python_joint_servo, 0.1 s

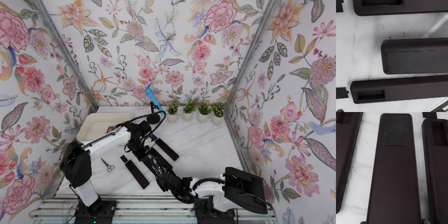R joints 71 79 21 15 21 15, 157 -20 54, 56 54 -63, 72 -69 5, 47. L joints -38 103 82 -72 4 9, 245 99 115, -7 -3 -100, -72 -69 7, 82. Camera -112 -68 870, 68 0 -73, 0 -100 0
right.servo_j([1.244, 1.371, 0.366, 0.262, 0.365, 0.256])
right.gripper.move(0.047)
left.servo_j([-0.666, 1.793, 1.435, -1.249, 0.067, 0.153])
left.gripper.move(0.082)

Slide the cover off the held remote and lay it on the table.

right.servo_j([1.245, 1.359, 0.399, 0.328, 0.394, 0.270])
right.gripper.move(0.001)
left.servo_j([-0.667, 1.792, 1.452, -1.246, 0.069, 0.133])
